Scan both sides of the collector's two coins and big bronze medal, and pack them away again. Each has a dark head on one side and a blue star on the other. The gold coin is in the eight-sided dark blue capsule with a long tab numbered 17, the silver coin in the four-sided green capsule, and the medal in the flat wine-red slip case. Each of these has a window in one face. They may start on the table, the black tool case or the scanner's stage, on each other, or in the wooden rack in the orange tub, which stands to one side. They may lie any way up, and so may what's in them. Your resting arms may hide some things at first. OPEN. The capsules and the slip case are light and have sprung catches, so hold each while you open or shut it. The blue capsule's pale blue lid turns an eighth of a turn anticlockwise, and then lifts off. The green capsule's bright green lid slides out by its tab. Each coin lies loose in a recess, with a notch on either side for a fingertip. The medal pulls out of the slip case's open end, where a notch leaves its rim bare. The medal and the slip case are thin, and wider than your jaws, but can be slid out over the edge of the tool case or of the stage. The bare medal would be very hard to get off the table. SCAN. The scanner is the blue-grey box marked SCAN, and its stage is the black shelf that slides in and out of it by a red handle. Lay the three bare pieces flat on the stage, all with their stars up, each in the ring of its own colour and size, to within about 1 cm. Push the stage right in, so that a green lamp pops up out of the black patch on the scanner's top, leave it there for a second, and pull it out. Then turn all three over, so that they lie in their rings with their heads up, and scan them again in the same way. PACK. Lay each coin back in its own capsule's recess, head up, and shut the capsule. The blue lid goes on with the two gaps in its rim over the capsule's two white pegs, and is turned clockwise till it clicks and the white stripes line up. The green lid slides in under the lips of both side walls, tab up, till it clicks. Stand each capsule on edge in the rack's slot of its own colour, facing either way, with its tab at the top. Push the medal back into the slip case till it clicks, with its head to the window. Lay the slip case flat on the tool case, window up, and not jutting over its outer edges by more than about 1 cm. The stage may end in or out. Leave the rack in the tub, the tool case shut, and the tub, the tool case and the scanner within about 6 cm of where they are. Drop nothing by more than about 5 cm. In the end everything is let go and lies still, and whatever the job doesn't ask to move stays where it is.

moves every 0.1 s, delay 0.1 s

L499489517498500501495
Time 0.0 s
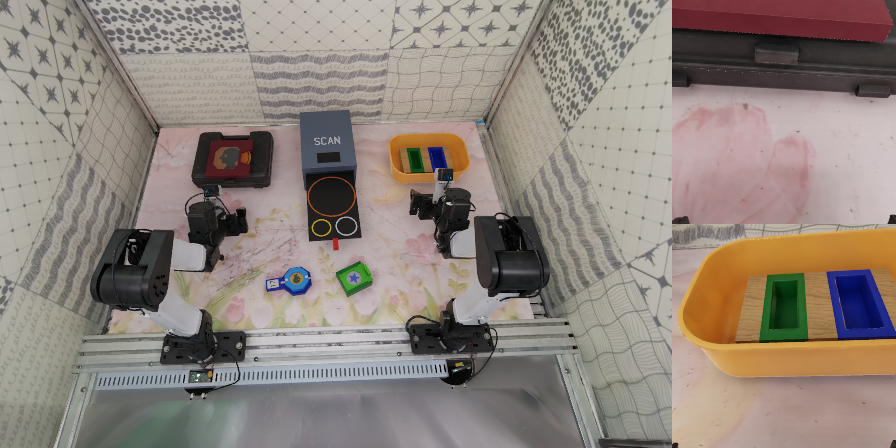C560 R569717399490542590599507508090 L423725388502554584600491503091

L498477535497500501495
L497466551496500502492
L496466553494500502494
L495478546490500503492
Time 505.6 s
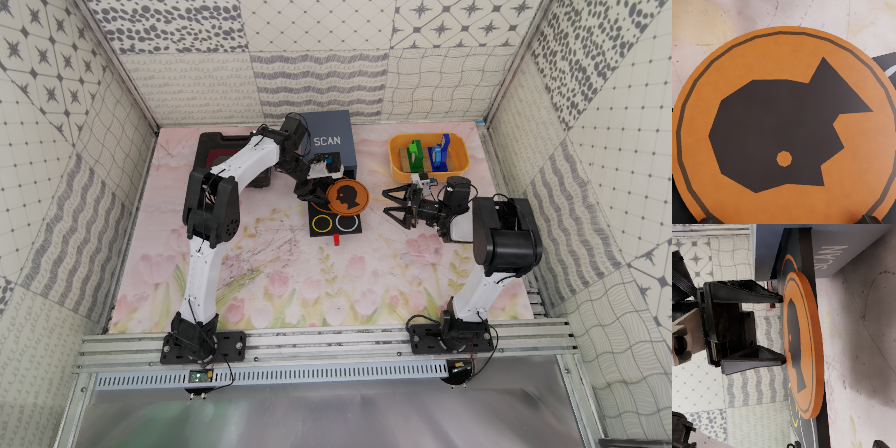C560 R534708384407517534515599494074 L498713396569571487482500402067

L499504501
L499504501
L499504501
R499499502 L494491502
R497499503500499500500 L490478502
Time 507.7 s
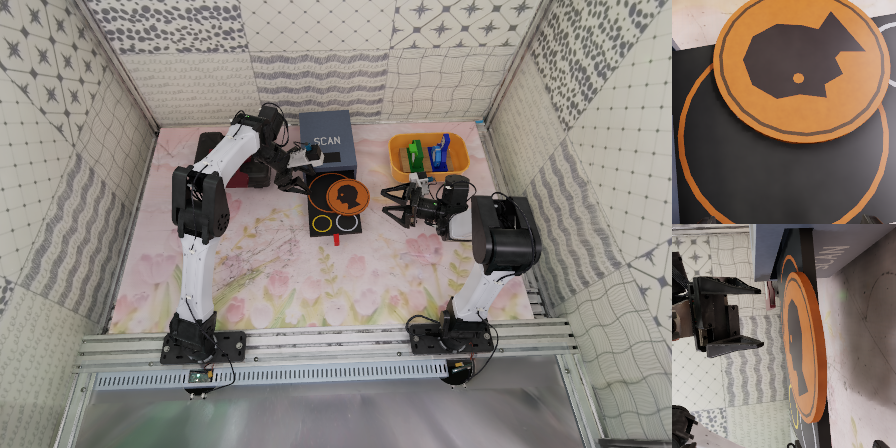C560 R534708384407517533516599494074 L484707399568572489487497401067

L495473493503500498500
L495473493503500498500
L495475495503500498500
L496481496502500498500
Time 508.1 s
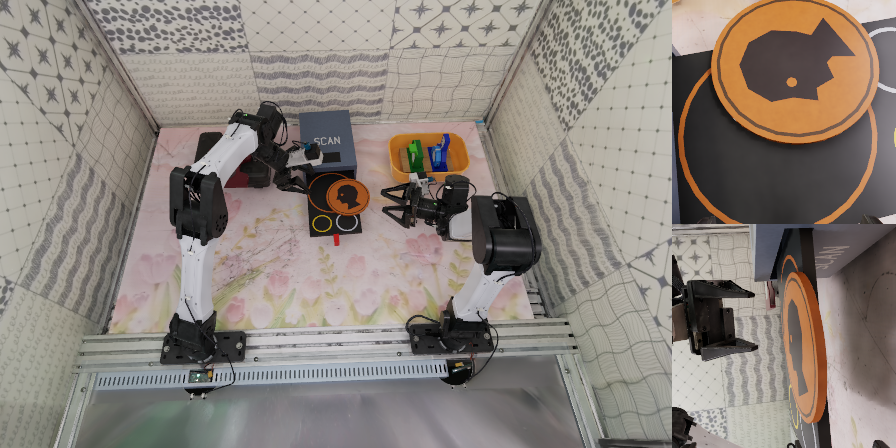C560 R534708384407517533516599494074 L483703398569572490487499401067

L498491498
hold
L502503499
L502502500
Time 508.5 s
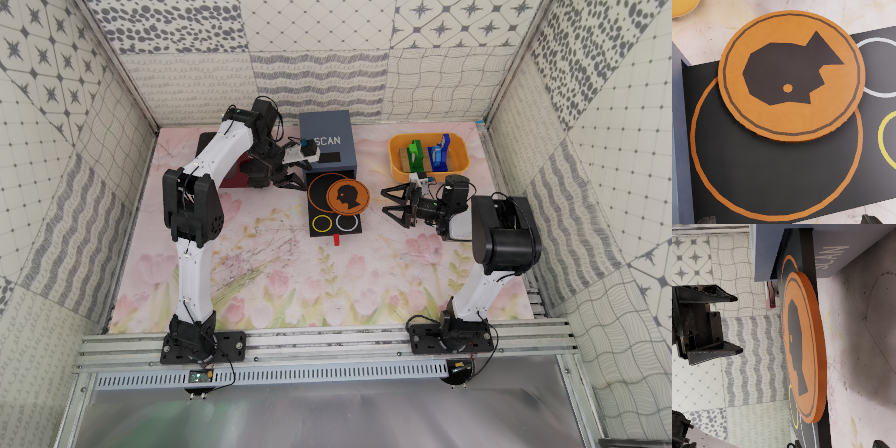C560 R534708384407517533516599494074 L483700398569572491487500401067

L502503500
L502503500
L501503501
L501503501
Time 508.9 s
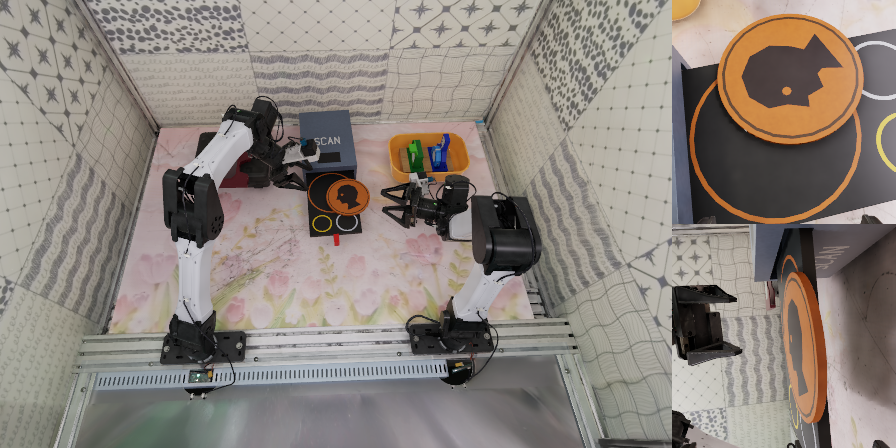C560 R534708384407517533516599494074 L483700398570571491487500401067

L501503501
L501503501
L501503501
L501503501
L501503501
L501503501
L500503501
L500503501
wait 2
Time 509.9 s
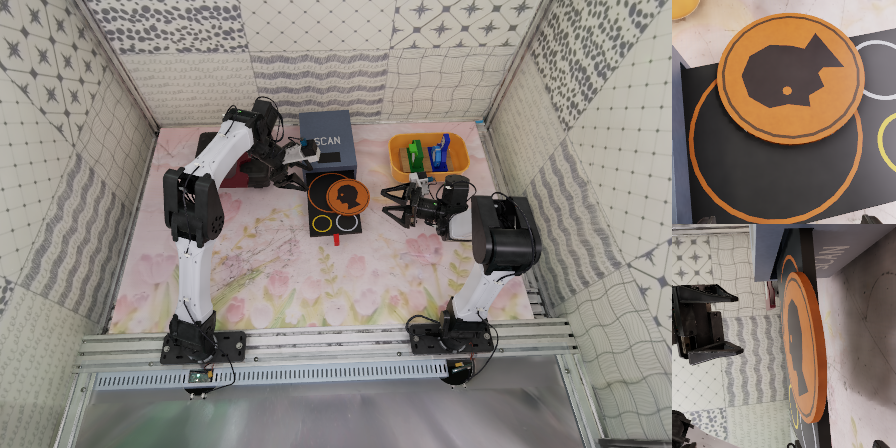C560 R534708384407517533516599494074 L483700398570571491487500401067

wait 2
L508501496501495503500
L516503492501491506500
L520502490502487508506
L524489493507485509506
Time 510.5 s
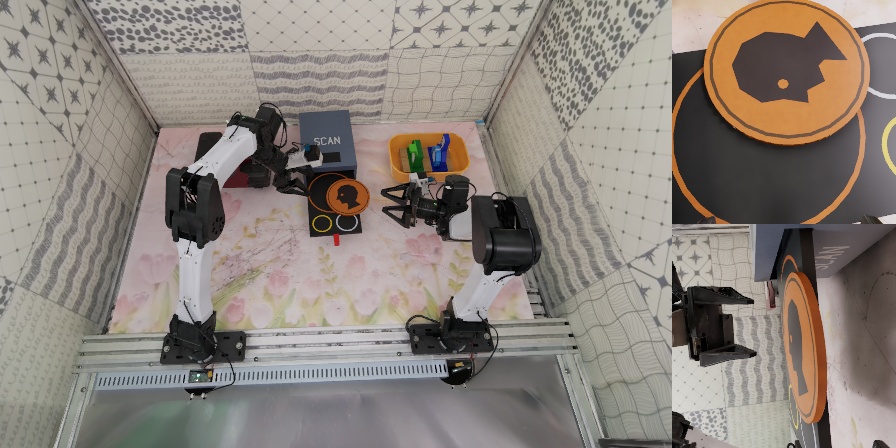C560 R534708384407517533516599493074 L488707393566575490492493401071

L522480499510483509505
L519480504510480509500
L517485505509479509500
L516490503508479510500
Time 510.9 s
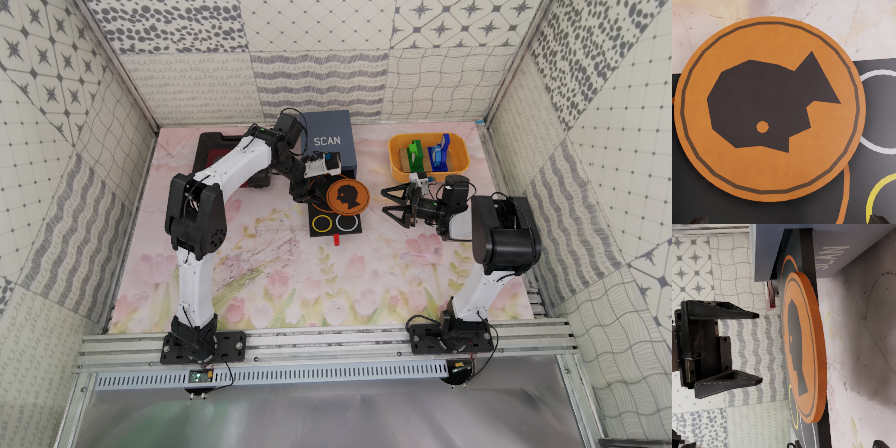C560 R534708384407517533516599493074 L495706391560580500504497400074

L516490502507479510500
L516488502508479510500
L515486502509478509500
L514485502509478509500
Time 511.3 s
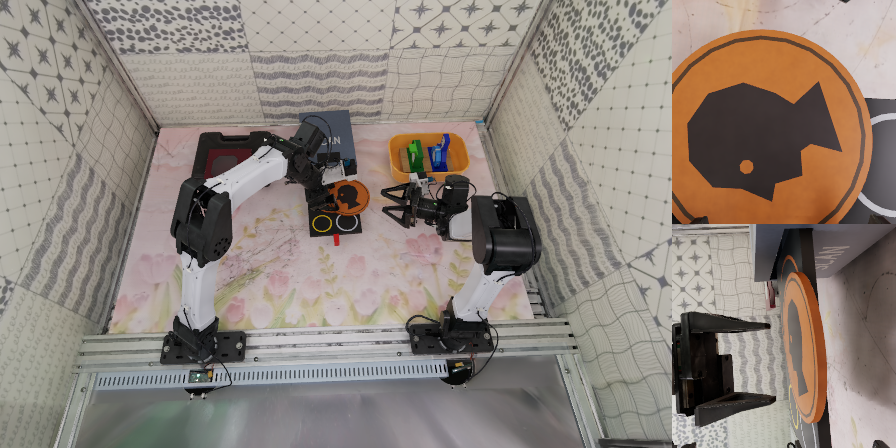C560 R534708384407517533516599493074 L502709388549587508518499402074

L514484503509478509506
L514483504509478508506
L515482505509478508500
L515486505508478509500
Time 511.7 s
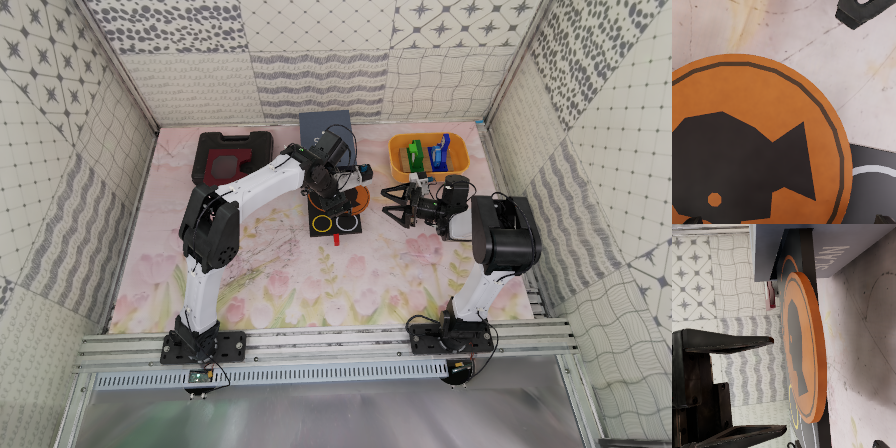C560 R534708384407517533516599493074 L510707385538590520534506406079

L514494503507478510500
L513501501505478511500
L508506501505479511500
L505506504505482509500
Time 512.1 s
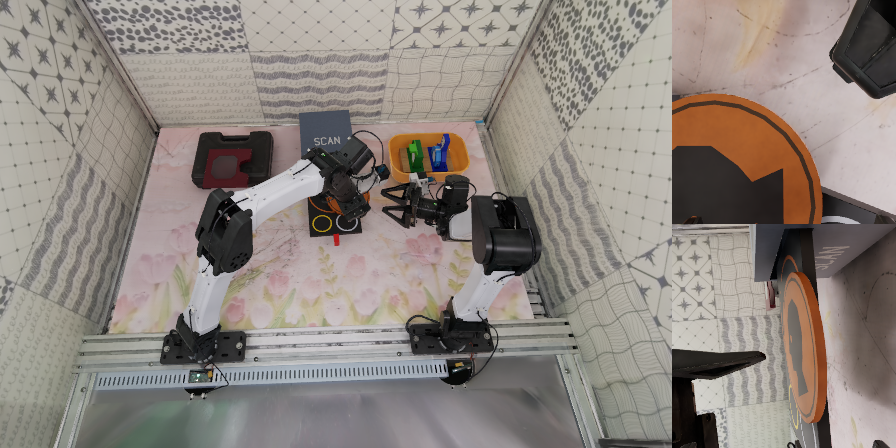C560 R534708384407517533516599493074 L518709382527593526547511412079

L498502506505486507500
L493501511505489504500
L492500513505492502500
L493501514506494501500
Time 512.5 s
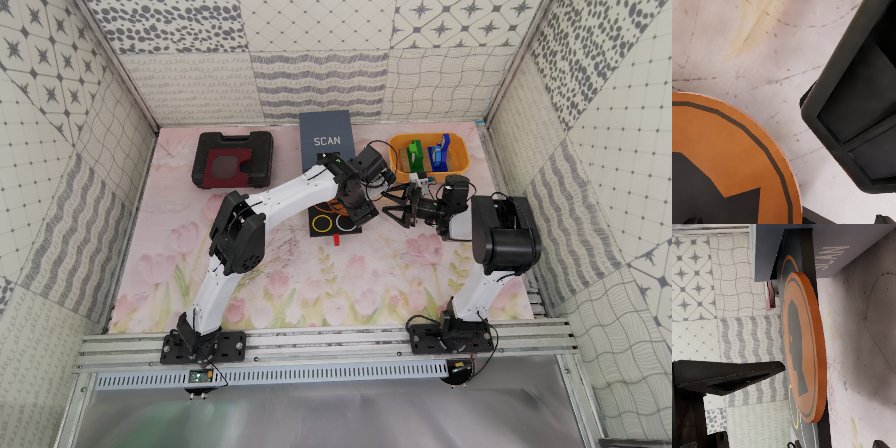C560 R534708384407517533516599493074 L518712382521594527552513416079

L494503512505495501500
L493502514505495501500
L492498517505496501500
L491497519505496501500
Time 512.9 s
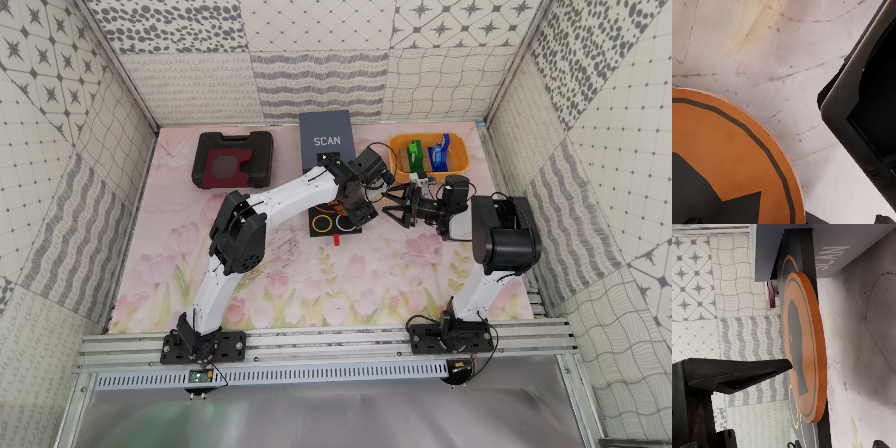C560 R534708384407517533516599494074 L517713383521594528553513416079

L492497517505496501500
L494497514505497501500
L497496511505498501500
L498496510505498501500
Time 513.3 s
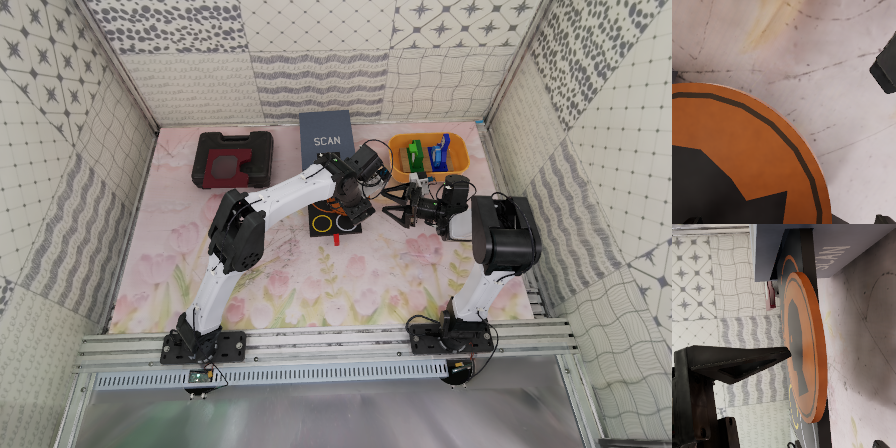C560 R534708384407517533516599494074 L516713384520594528554513417079

L498496510505498501500
L497496510505498501500
L498496509505498501500
L498497507504499501500
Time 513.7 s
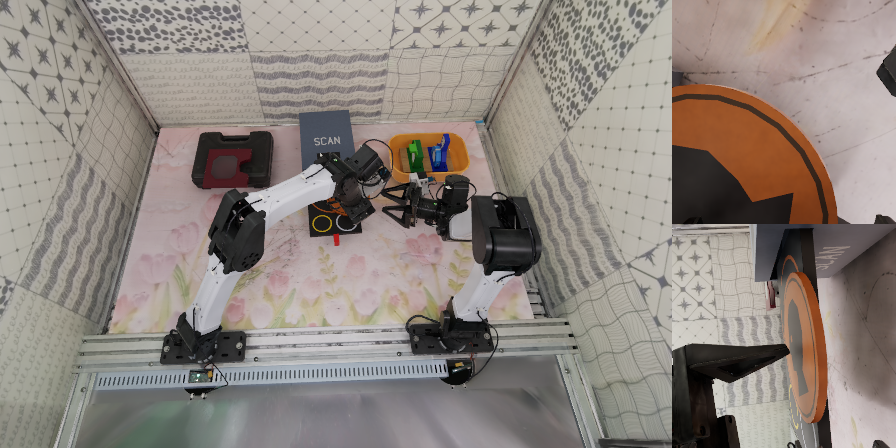C560 R534708384407517533516599494074 L516713385519593530555515418079

L499497505
L499498503
L500498502
hold
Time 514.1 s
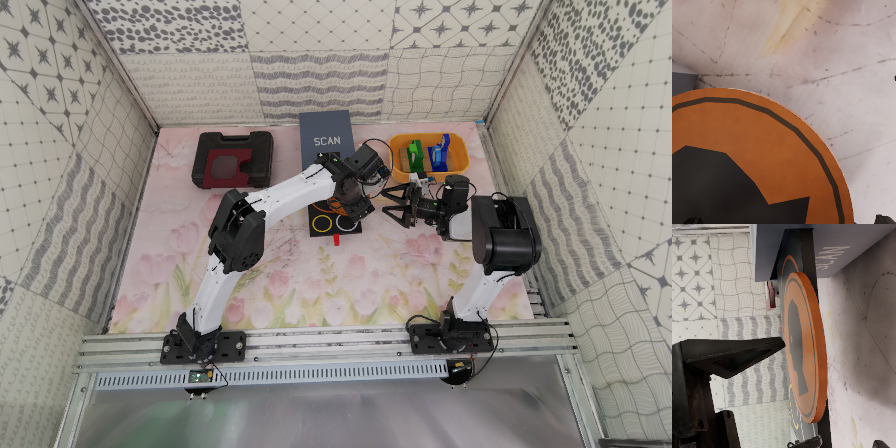C560 R534708384407517533516599494074 L515713387518593533555518418079

hold
hold
L499499502
L497500504
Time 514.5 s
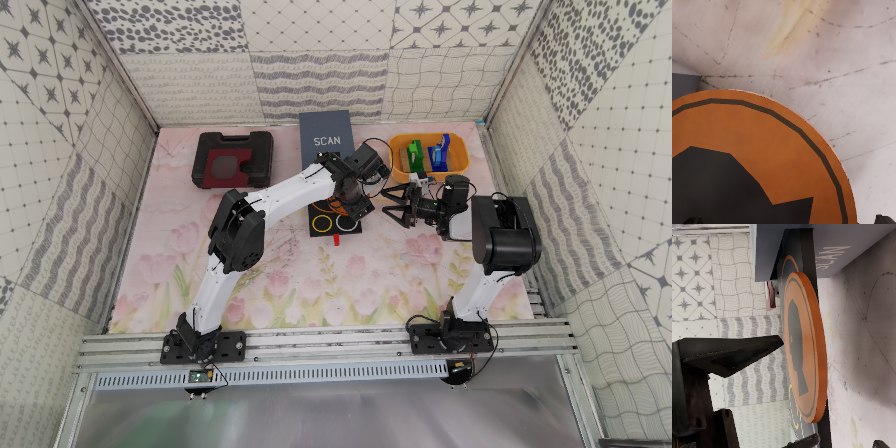C560 R534708384407517533516599494074 L515712387518593533555518418079

L496501506
L496500507
L496500507
L498501504
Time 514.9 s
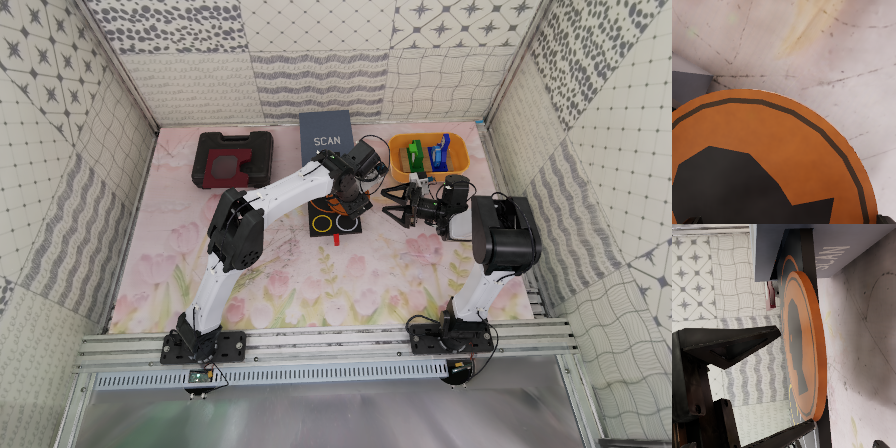C560 R534708384407517533516599494074 L514712389518592533555518419079

L498501502
L498501501
L498502500
L498502500
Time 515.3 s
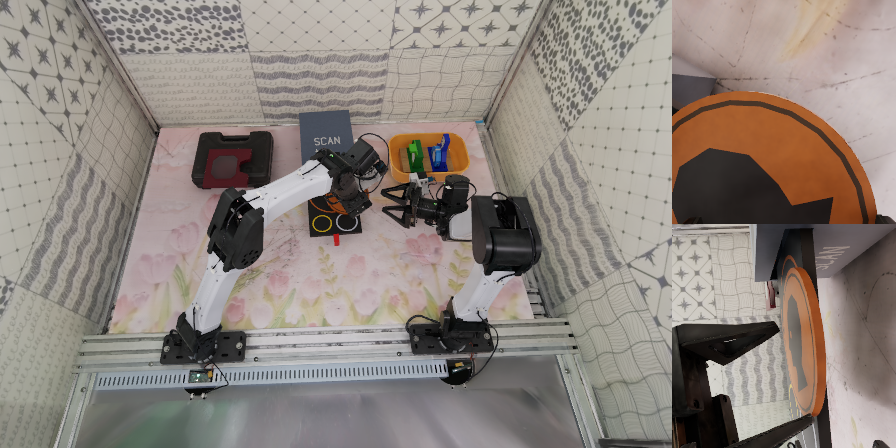C560 R534708384407517533516599494074 L514712390519592533555518418079

L498502500
L498502500
L499502500
L499502500
L499501500
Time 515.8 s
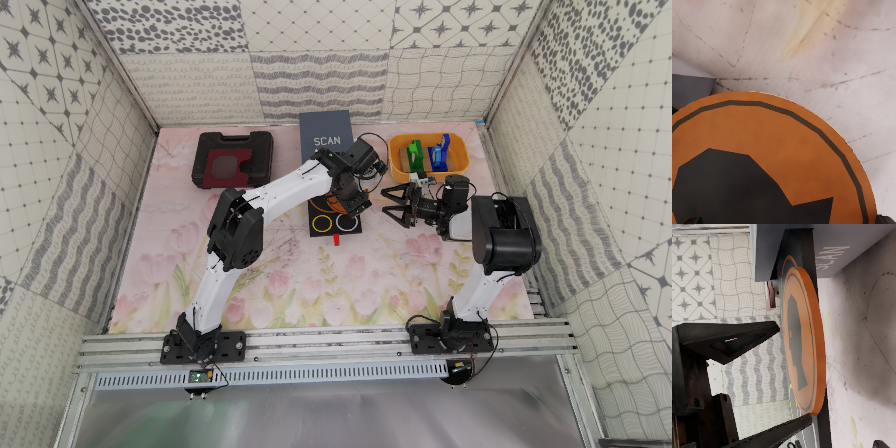C560 R534708384407517533516599494074 L513712390519593533555517418079

hold
hold
hold
hold
hold
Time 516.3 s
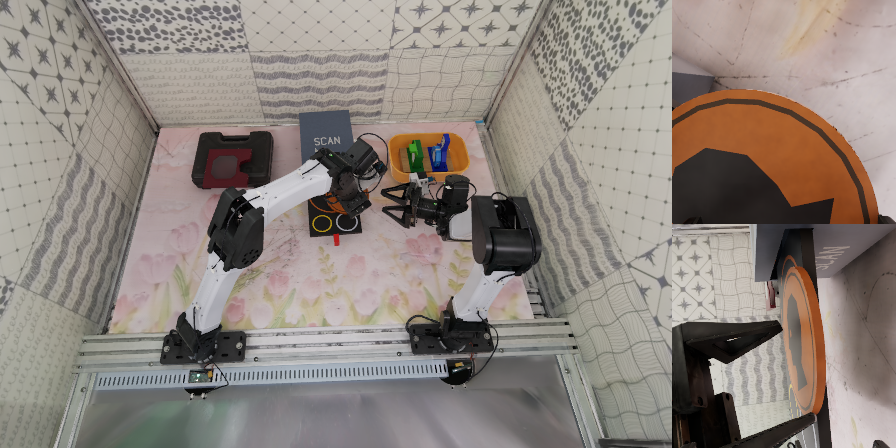C560 R534708384407517533516599494074 L513713390519593532555517418079

hold
R496508500500501503500 L503485495
R493515501500502505500 L506471490
R492519500499502505500 L507470490
R492520500498502506500 L493471492503502500500
R492513503501501506500 L478478491505504502500
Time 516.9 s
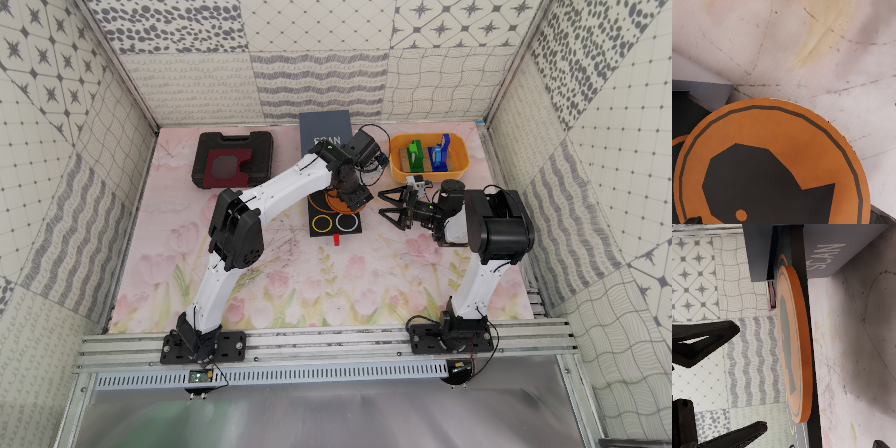C560 R531712385407513533511599493074 L514704391519592535555519419079

R492510504503501506500 L469477492507505503500
R490507505503501505500 L467463498513508500500
R489502508504501503500 L466454506518509497500
R488498511504501502500 L464456507520510497500
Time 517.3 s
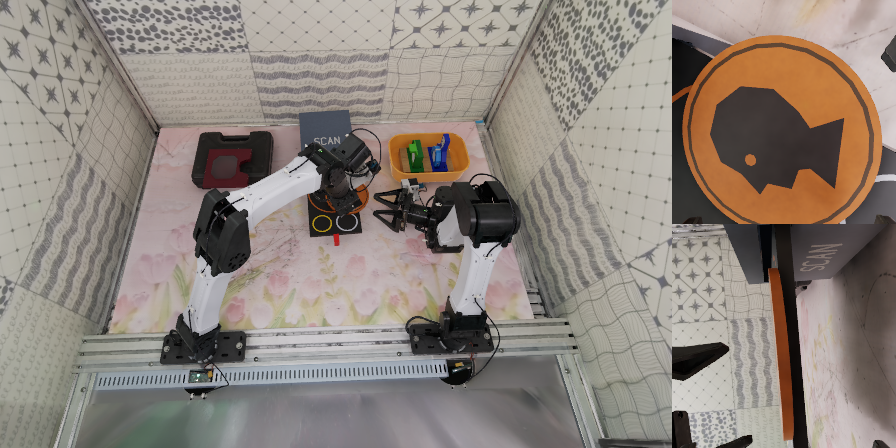C560 R527715386406508533506600495074 L503702387515591538549526417079

R488500512503502502500 L465460507520511498500
R489505510 L467463507520512498500
R489510507498502501500 L468464507520512499500
R489510507497502500500 L466464507521512499500
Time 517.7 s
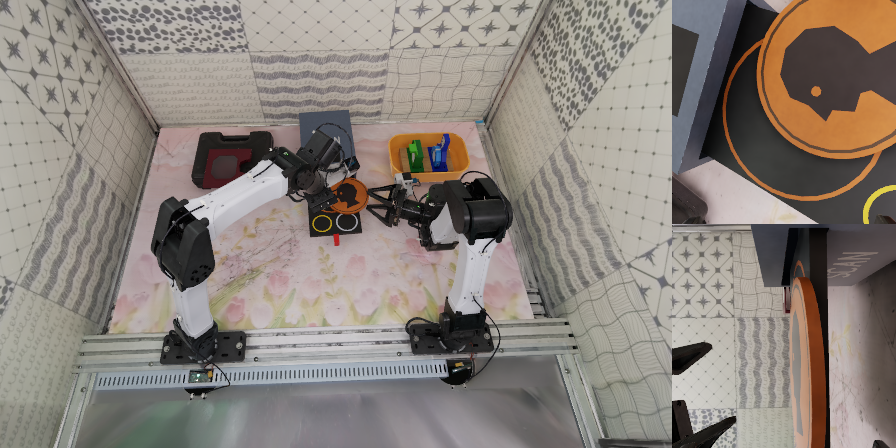C560 R523713388406505533505600499074 L489695388517585549540539417079

R488510507497502500500 L467463507521512499500
R488511507496502500500 L467463506521513499500
R493513505496502500500 L468463506521513499500
R498514504496503500500 L468465505521514499500
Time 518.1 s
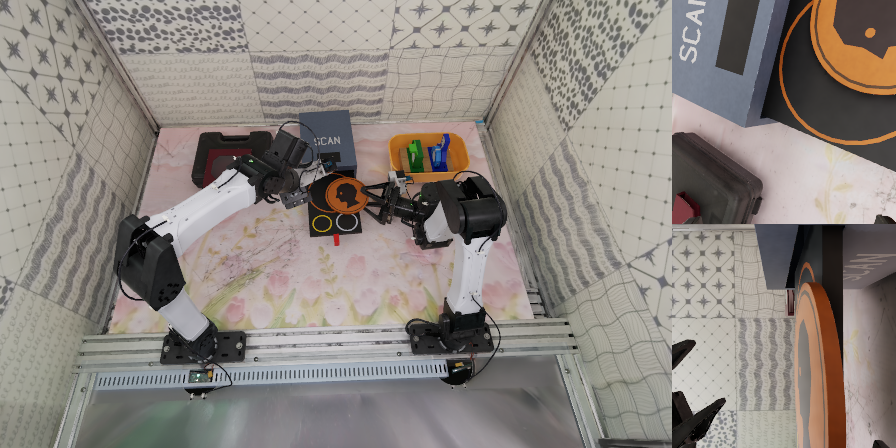C560 R518712390405504532504600501074 L475687389519577561532554422079

R501513503496503499500 L470466503520514499500
R501512501496501499500 L470470502520515499500
R500512499497500499500 L470473502521516499500
R500512498497499499500 L475478501520516499500
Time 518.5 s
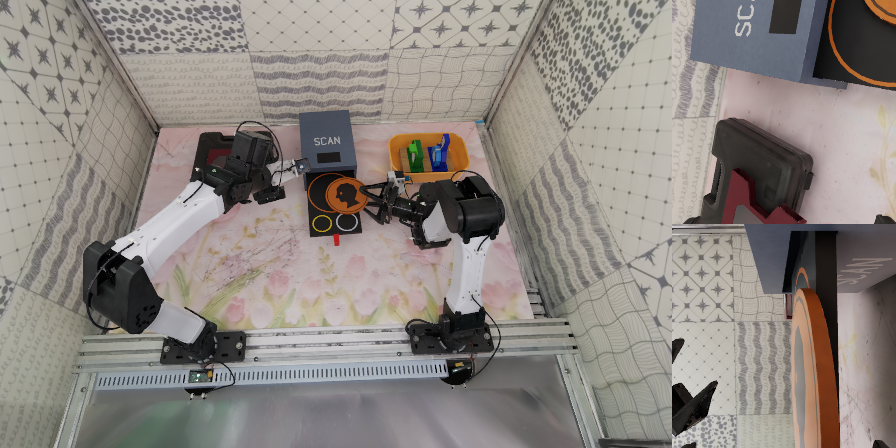C560 R518713390406504533504600499074 L460682390522568570523566429079

R500512498497499499500 L476485501520517499500
R500510498 L477490502521518499500
R500510499 L476494501521517499500
R500510499 L478497502522517500496
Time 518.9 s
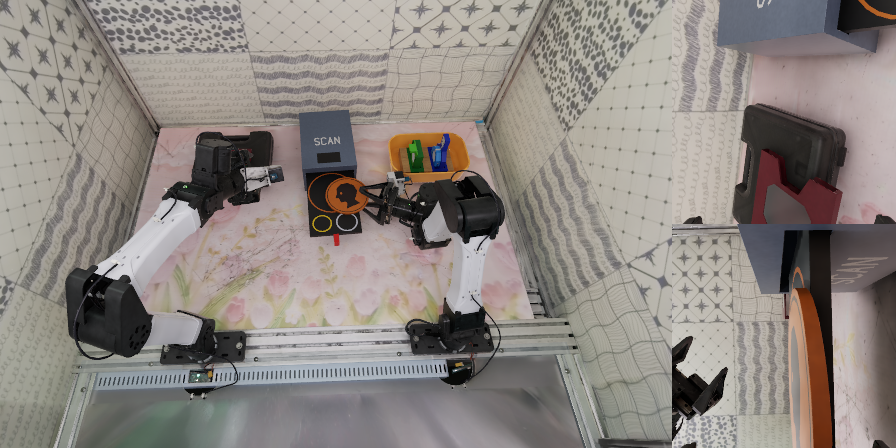C560 R518713390406505533505600499074 L446684391526560576515575435079

R500510499 L481497502523518500500
R500508498 L481500502524519500500
R500505499 L493493501520516499500
R500502499 L494492500521517499500
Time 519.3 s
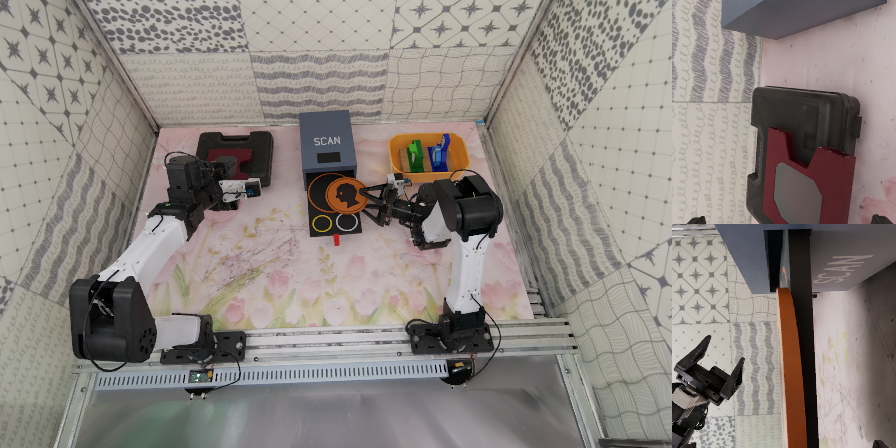C560 R518715390406506533505600497074 L434692391530552580508582444076

L491493501522517500500
L481504500522517500500
L488503499517514500500
L492502499518516501500
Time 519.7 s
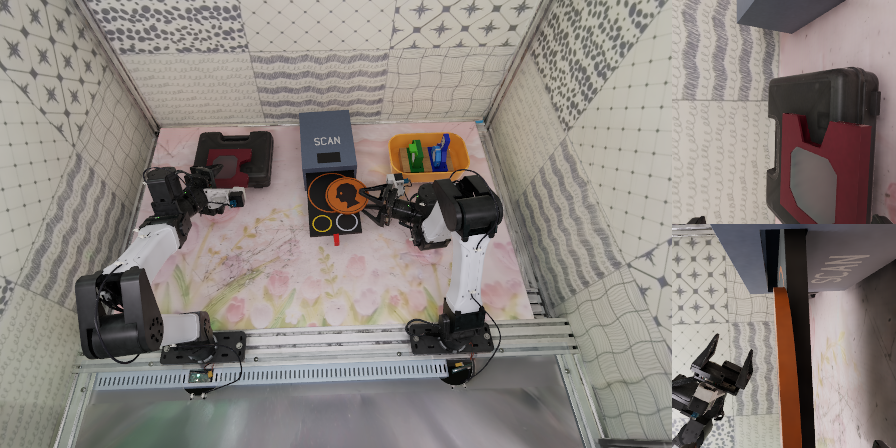C560 R518716390406506533506600497074 L425696392537541584503589455076

L490499499521517502500
L482507499521517502500
L489504496517514502500
L492501496518516502500
